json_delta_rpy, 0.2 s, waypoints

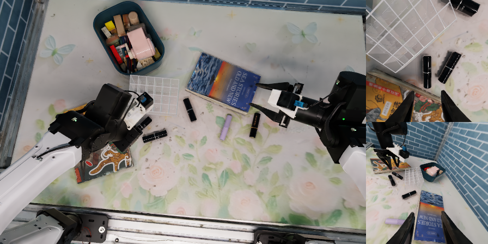R 364 -157 185, 35 89 -31, 91 -24 32, 42. L 280 161 67, 23 -19 -95, -65 -76 0, 42. Camera 152 5 750, 23 2 -97, 9 -100 0

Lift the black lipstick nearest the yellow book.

{"right": {"position": {"x": 0.4, "y": 3.3, "z": 0.1}, "rotation": {"roll": -0.4, "pitch": -0.3, "yaw": 0.1}, "grip": 0.48}, "left": {"position": {"x": -1.4, "y": 5.2, "z": -12.4}, "rotation": {"roll": 0.6, "pitch": 0.2, "yaw": 0.4}}}
